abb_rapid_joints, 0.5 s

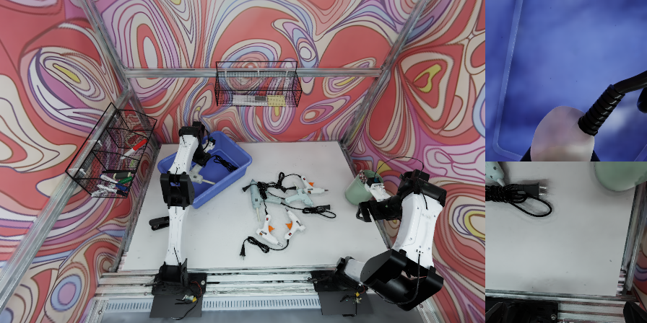R joints -37 70 72 -84 -8 -42, 181 -412 196, 20 2 -98, 8 -100 0, 93. L joints -5 144 146 -84 -1 29, 508 265 103, 15 2 -99, -54 -84 -9, 33. Camera -120 65 886, 63 -1 -77, -2 -100 0
T_ROB_R: MoveAbsJ [-37.2,70.5,72.4,-83.6,-7.9,-41.7], vmax, fine, tool0;
T_ROB_R: g_MoveTo 93.0;
T_ROB_L: MoveAbsJ [-5.0,143.5,145.9,-83.6,-0.9,29.0], vmax, fine, tool0;
T_ROB_L: g_MoveTo 33.2;

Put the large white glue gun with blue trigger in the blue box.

T_ROB_L: MoveAbsJ [-4.1,154.9,148.8,-81.4,-0.5,30.1], vmax, fine, tool0;
T_ROB_L: g_MoveTo 0.0;
